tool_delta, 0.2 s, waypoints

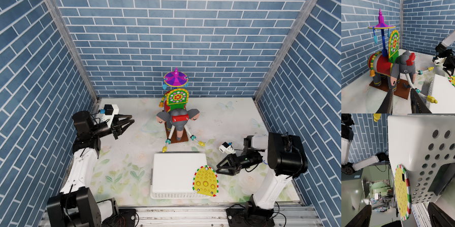R 242 774 307, -95 22 -22, 21 97 7, 78. L -167 582 449, 86 6 50, 50 0 -87, 25. Camera 882, 1 77 64, 100 -1 0

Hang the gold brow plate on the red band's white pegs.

R498499500502501503499 L500500500499500500499
